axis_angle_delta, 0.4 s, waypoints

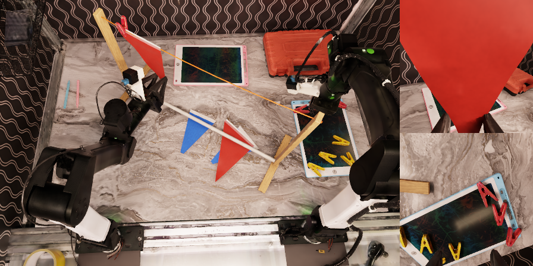R 353 -332 149, 8 -2 -100, 90 -42 8, 46. L 437 137 191, 84 -54 1, -53 -82 24, 34. Camera -7 29 866, 37 -1 -93, -4 -100 -1

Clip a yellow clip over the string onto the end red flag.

right position: -6.3 -10.1 -8.1; rotation: -0.80 0.57 0.18 21.9; gripper: 4.6
left position: 0.0 0.0 0.0; rotation: 0.98 0.09 -0.19 0.2; gripper: 2.8
